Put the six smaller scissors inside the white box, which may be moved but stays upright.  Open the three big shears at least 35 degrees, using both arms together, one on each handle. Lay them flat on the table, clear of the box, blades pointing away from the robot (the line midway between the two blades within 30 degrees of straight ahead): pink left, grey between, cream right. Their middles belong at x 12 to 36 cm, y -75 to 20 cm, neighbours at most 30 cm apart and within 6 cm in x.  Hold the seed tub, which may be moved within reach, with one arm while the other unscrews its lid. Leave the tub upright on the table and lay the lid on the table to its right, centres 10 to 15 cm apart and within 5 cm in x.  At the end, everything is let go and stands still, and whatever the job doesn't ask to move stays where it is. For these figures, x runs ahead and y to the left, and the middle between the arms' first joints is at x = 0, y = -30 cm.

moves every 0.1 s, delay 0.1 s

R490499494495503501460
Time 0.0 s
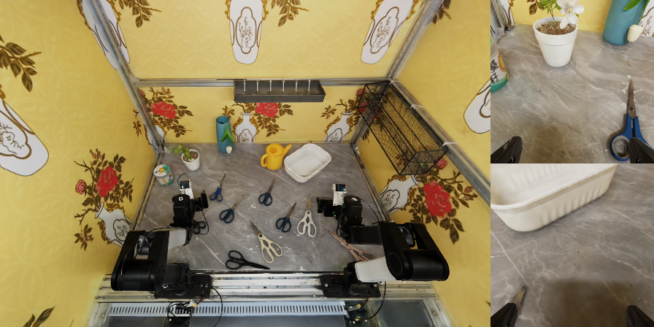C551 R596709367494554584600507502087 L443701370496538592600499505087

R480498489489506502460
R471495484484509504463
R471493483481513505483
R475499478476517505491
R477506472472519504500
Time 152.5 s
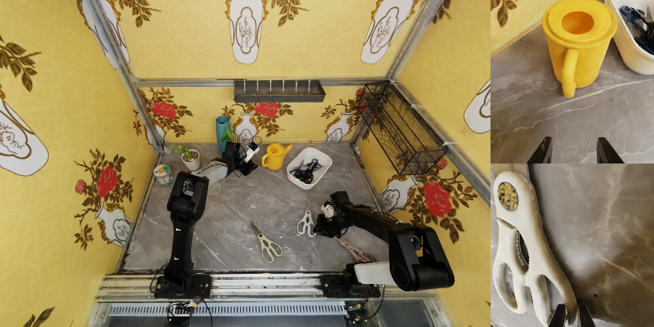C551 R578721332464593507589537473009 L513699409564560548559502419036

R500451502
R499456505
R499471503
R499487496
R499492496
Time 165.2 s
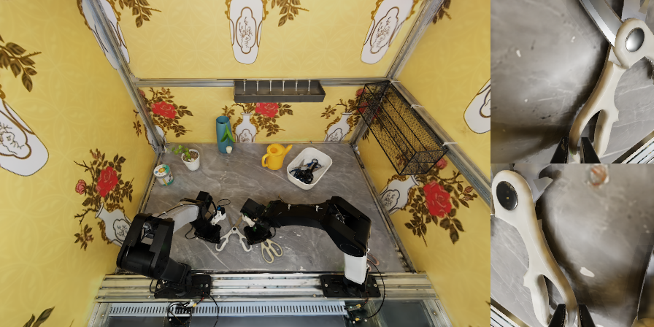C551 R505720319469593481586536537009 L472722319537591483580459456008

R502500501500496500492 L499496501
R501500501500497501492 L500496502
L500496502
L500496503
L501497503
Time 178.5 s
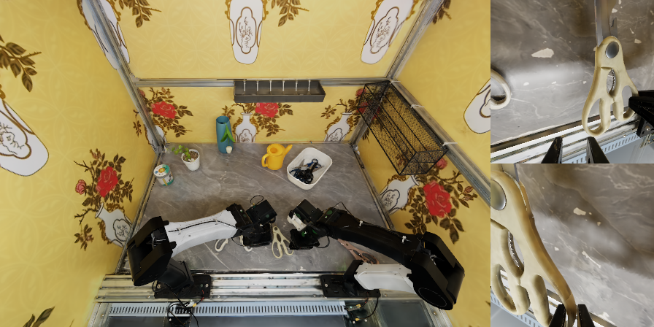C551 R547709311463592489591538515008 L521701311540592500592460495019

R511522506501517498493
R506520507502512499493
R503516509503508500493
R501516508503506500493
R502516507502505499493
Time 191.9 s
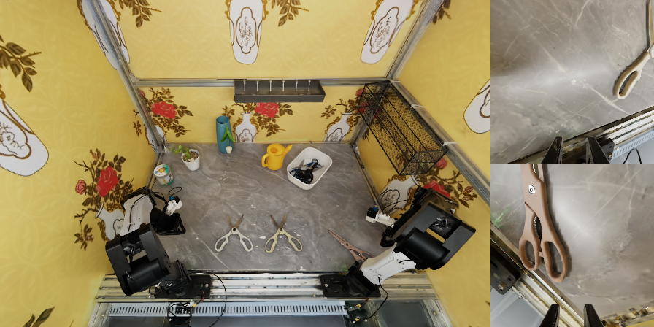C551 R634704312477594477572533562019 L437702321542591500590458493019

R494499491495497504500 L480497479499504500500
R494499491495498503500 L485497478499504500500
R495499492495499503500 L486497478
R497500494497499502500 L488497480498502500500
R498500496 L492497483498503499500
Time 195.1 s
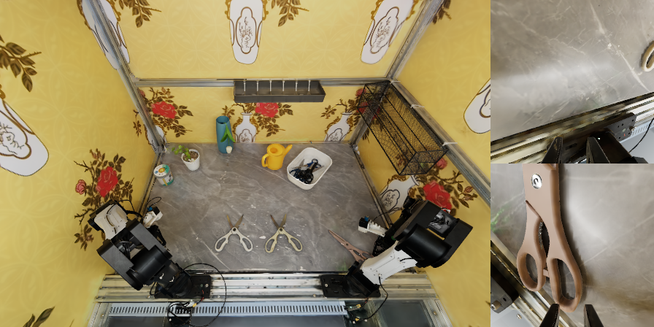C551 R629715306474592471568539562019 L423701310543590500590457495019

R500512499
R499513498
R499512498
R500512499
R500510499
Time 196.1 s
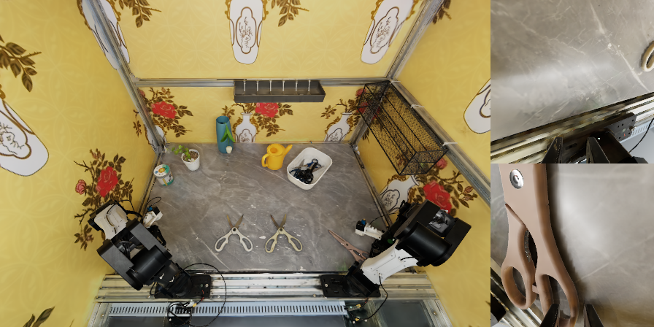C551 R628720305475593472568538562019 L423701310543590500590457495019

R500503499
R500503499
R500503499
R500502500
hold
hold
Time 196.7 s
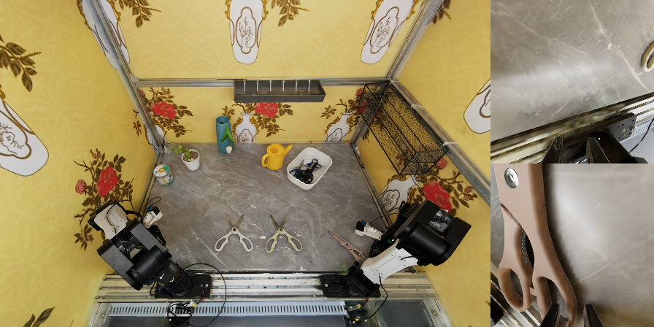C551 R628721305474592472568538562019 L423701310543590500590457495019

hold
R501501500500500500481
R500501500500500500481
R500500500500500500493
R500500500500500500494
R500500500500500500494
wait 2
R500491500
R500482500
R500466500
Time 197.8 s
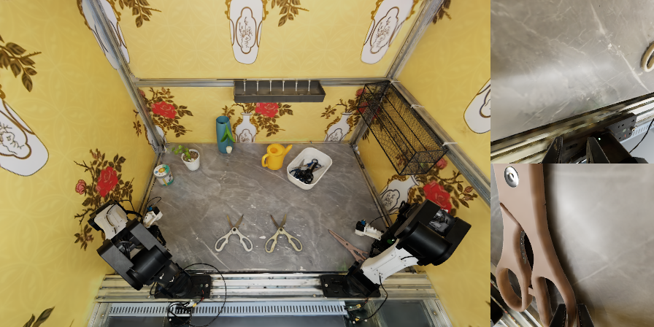C551 R628721305474592472568538562007 L423701310543590500590457495019

R500451500
R500457500
R496470496
R493484493497500503494
R494489494498500502494
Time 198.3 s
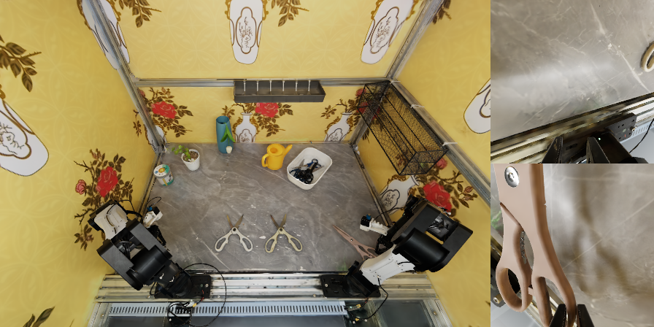C551 R629712307476593473569536563007 L423701310543590500590457495019

R496490497
R497490497
R498491498
R500493500
R501496501
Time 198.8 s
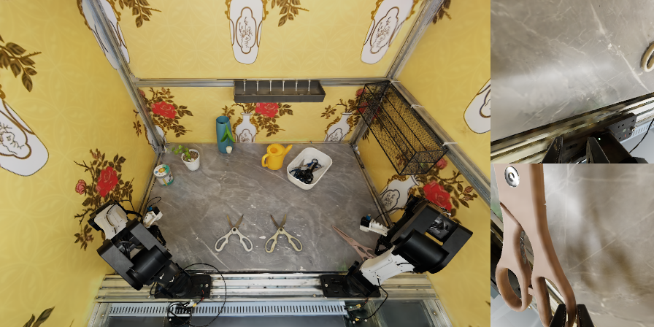C551 R628710305474592472568538562007 L423701310543590500590457495019

R501499501
hold
hold
R488500508500501500494
R475500516500503500494
R469500519500504500494
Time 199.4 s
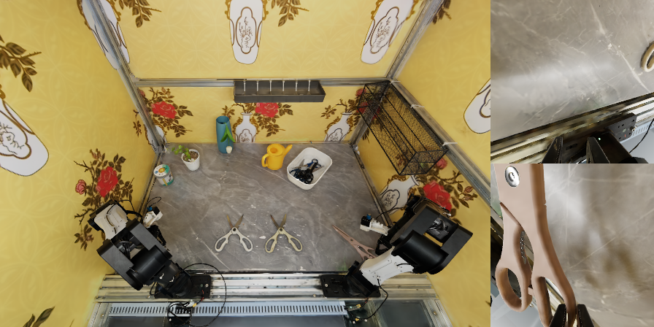C551 R627709306475593472568537563007 L423701310543590500590457495019

R460502520500507502494
R456504518499510503494
R452504519499511503494
R463504515500510503494
R463504514501511503494
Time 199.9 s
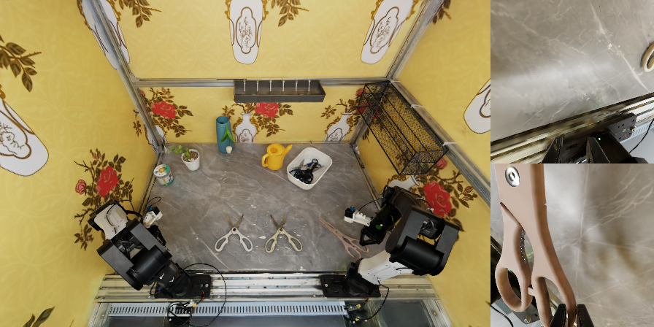C551 R614708314477593471569536562007 L423701310543590500590457495019

R460505514501512503494
R453505516501511502494
R462505515501510503494
R462505513502512503494
R459506511502512503494
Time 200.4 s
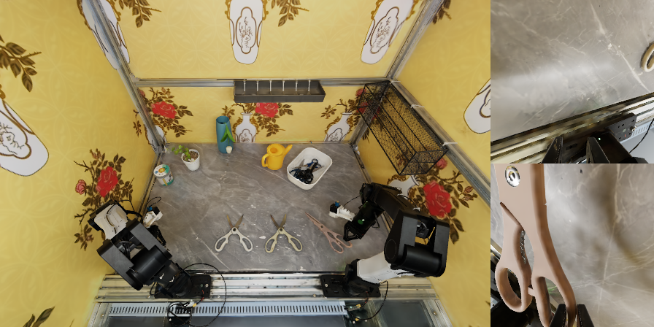C551 R600708318475593472573537557007 L423701310543590500590457495019

R451506511502511502494
R460505511502510503494
R461505510502512503494
R458506508502513503494
R450505507503512503494
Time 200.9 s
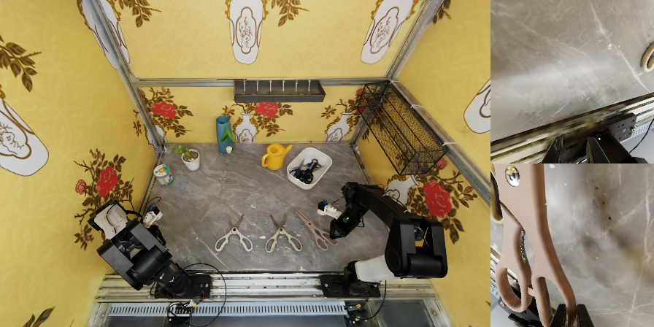C551 R586708320475593473577536552007 L423701310543590500590457495019

R459504507503510504494
R460504508503512504494
R457505507502512504494
R449505505502512504494
R458504506502510505494
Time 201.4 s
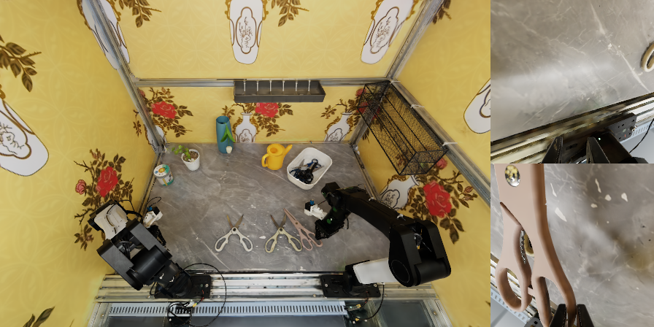C551 R572708319475594475581534548007 L423701310543590500590457495019

R458504506503512505494
R455504506503512505494
R447504505503511505494
R456503506503509506494
R455503509503511506494
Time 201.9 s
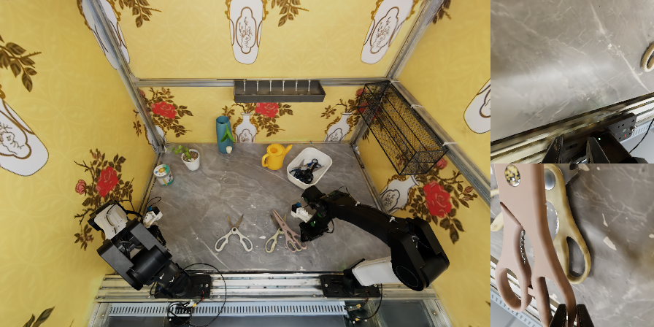C551 R557709317474594477584534543007 L423701310543590500590457495019

R451503509502511506494
R443503509503510506494
R451501512504509506494
R450499514505510507494
R448499514505510506494
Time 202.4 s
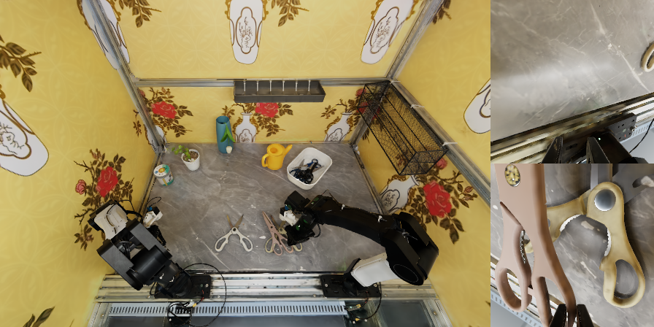C551 R544710315473594477587534536007 L423701310543590500590457495019

R441500513505510506494
R449500512505508506494
R449500513505509506494
R448499512505509506494
R440500511505509506494
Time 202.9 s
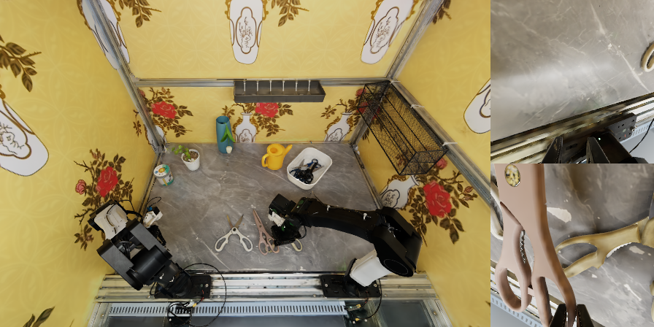C551 R530710314472594480590533529007 L423701310543590500590457495019

R448500510505507507494
R448500510505508507494
R447500510505509507494
R439500508505509507494
R447500508505507507494
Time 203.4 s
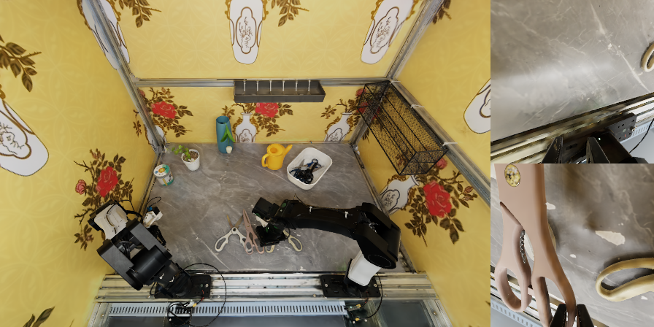C551 R516710314472594483592532523007 L423701310543590500590457495019

R447500508504508507494
R446500508504508507494
R439500507504508506494
R449501505504507506494
R450502504504507506494
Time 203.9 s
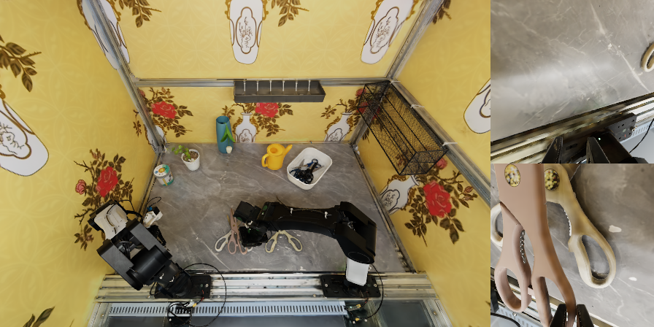C551 R499710313470594485593533518007 L423701310543590500590457495019

R450502504503508505494
R442502504503508505494
R451503503503507505494
R454504501503507505494
R453505501503507504494
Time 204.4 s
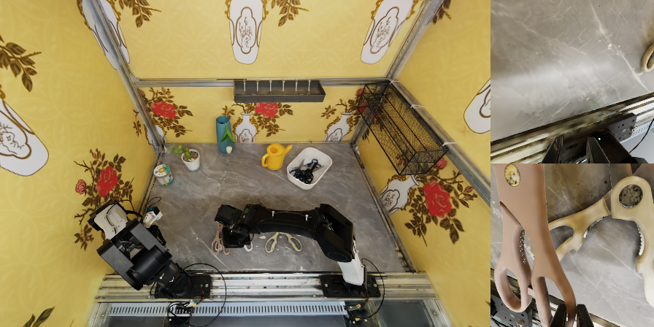C551 R484710313468594488594533512007 L423701310543590500590457495019

R444504502503508504494
R452505502503506504494
R455505500503507504494
R455506500503507503494
R446506501503508504494
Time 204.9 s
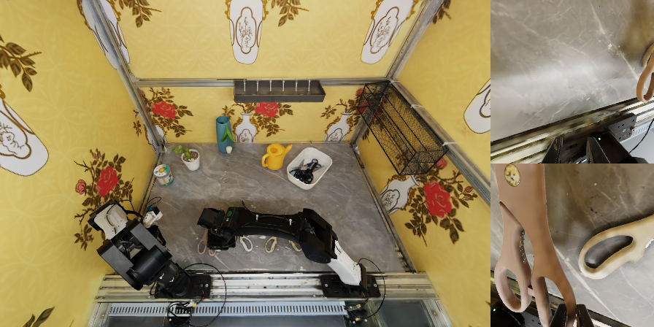C551 R470709312468594490594533506007 L423701310543590500590457495019

R455508500503506504494
R462515499502506503494
R468519500502506502494
R464519502503506504494
R469519501503505504494
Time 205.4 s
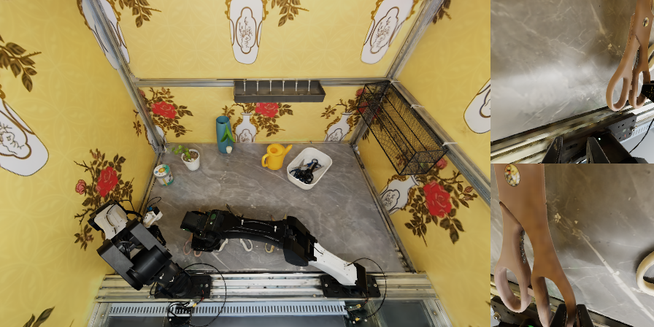C551 R456711311466594493594534501007 L423701310543590500590457495019

R478520500503504503494
R483519501503503503494
R485519502503502503494
R484518503503502504494
R483516503503501504494
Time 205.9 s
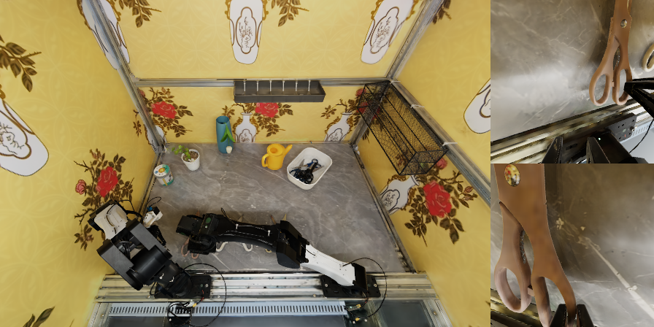C551 R454716310468595494595532499007 L423701310543590500590457495019

R483515503503501505494
R482515503503501506494
R483515503503501506494
R483517503503501506494
R483516503503501506494
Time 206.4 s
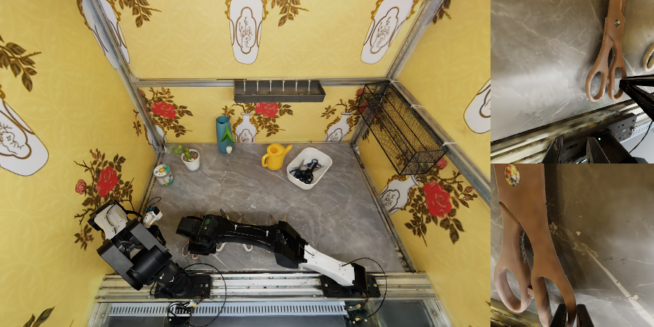C551 R454718310469595493595531498007 L423701310543590500590457495019

R483514503503501506494
R483512503503501506494
R483512503503501506494
R484512503503501506494
R484512503503501506494
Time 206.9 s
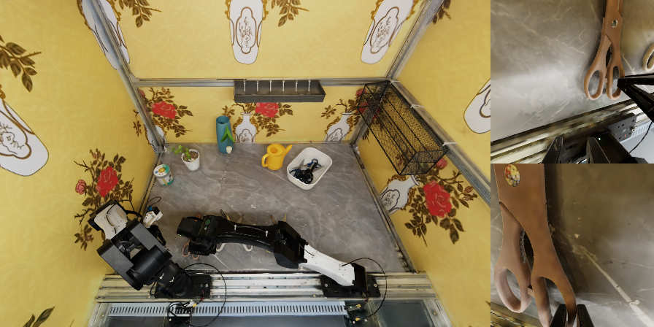C551 R454719311469595493595531498007 L423701310543590500590457495019

R485511503503501505494
R486507501502501505494
R490505501501500504494
R493503500
R497503500
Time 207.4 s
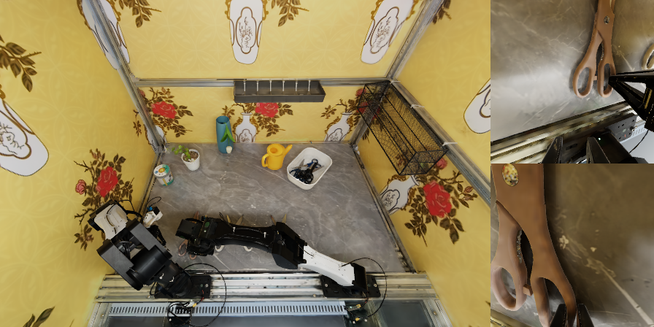C551 R450721311465593497594535498007 L423701310543590500590457495019

R499503499
R501503499
R502503499
R502503499
R503503499
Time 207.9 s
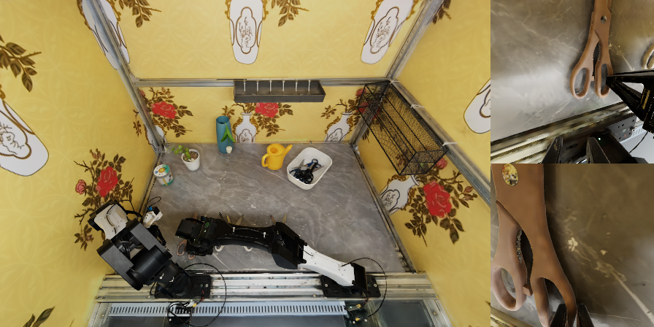C551 R449721312463593497593537498007 L423701310543590500590457495019

R503503499
R503503499
R503503499
R503503499
R503502499 L505514503
R503503499 L510527506500502501500
R503502499 L513533507
R503503499 L513535507
R503502500 L509532508501500501500
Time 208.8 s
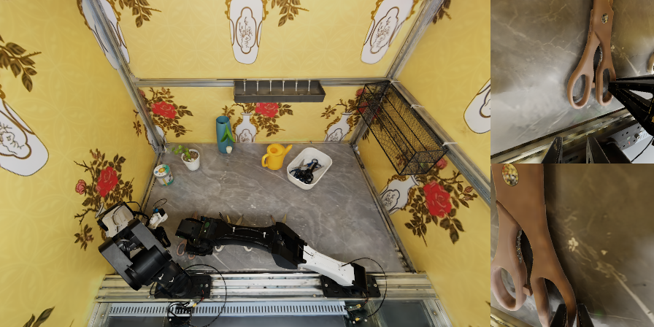C551 R449721312463593497593537498007 L426707310542591498590458492019

R503502499 L508531507
R503502499 L506526505
R503502499 L505522504
R503502499 L505519502
R503502499 L505515501
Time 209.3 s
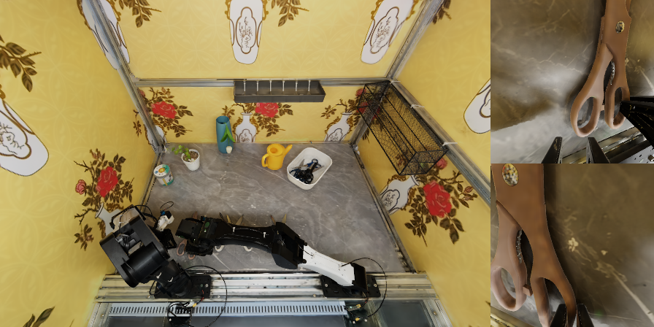C551 R449721312463593496593537498007 L429716312541591499591459492019

R503502499 L505513500
R503502499 L506512500
R503502499 L506511499
R503502499 L507512497
R503502499 L507512497
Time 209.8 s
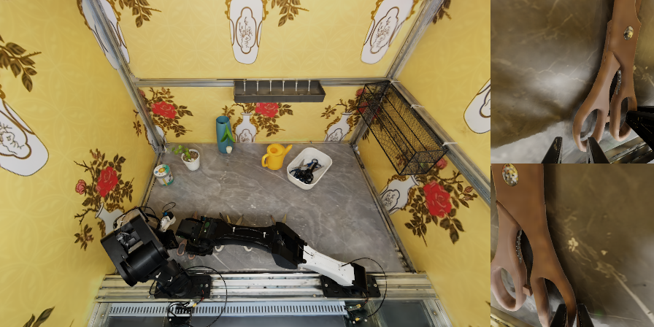C551 R449721312463593496593537498007 L430719313540592500591460491019

R503502499 L506510497
R503502499 L506510498
R503502499 L505509498
R503502499 L506509497
R502502499 L506507497498500497500
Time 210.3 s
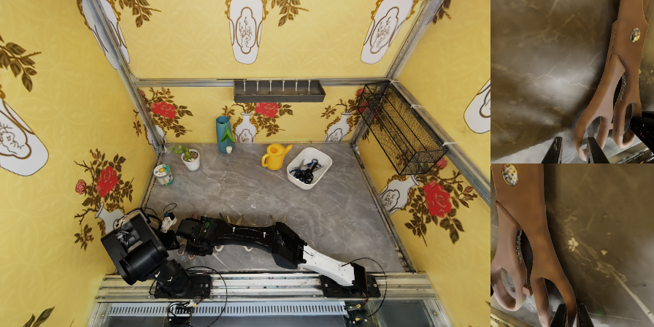C551 R449721312463593496593537498007 L430721313540592500591460492019

R503502499 L505506497498500497500
R503502499 L505505497
R503502499 L504505497
R503502499 L504504497
R503502499 L503503497
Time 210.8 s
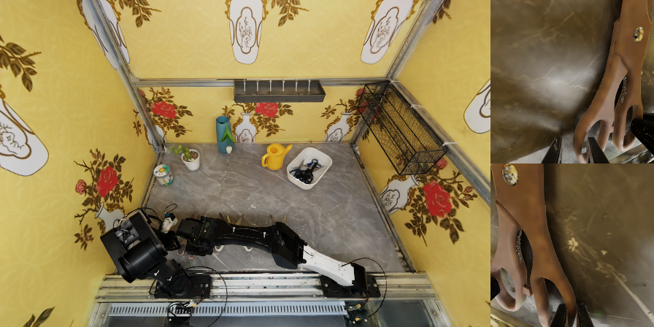C551 R449721312463593496593537498007 L431722313542591499591458492019

R503502499 L502501499
R503502499
R502502499
R503502499
R503502499
R503502499
R502502499 L500500499500500500482
R502502499 L500500499500500500482
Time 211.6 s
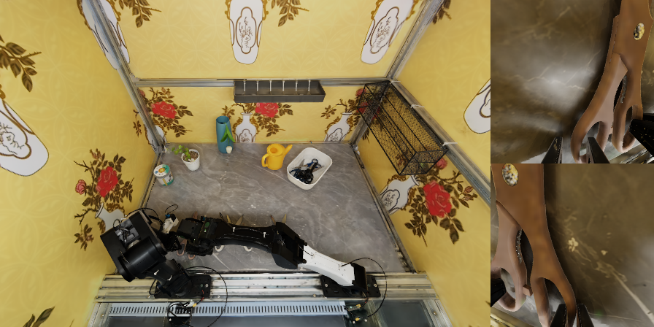C551 R449721312463593496593537498007 L432722312543591499590458492014

R503502499 L499500499500500501492
R503502499 L499500499500500501492
R503502499 L499500500500500501492
R502502499
R502502499
R503502500 L498499500
R504501500500498498494 L498499500500502501492
R505501501500496498494 L496497501500504501492
R507500501500495498494 L495496502500505501492
R508499502500492499494 L493495503500508501492
R510499503500491499494 L491494504500509500492
